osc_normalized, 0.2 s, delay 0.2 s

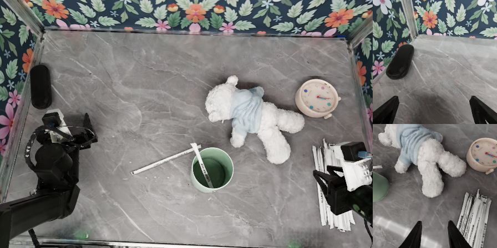R 235 -317 183, 59 26 -76, 35 -94 -5, 35. L 374 353 90, 92 26 -29, 25 -97 -6, 96. Camera 156 0 762, 31 2 -95, 4 -100 -1

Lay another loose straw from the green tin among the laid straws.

[-0.074, 0.215, 0.052, 0.051, -0.156, 0.099, 0.20, 0.000, 0.000, 0.000, 0.000, 0.000, 0.000, -1.00]
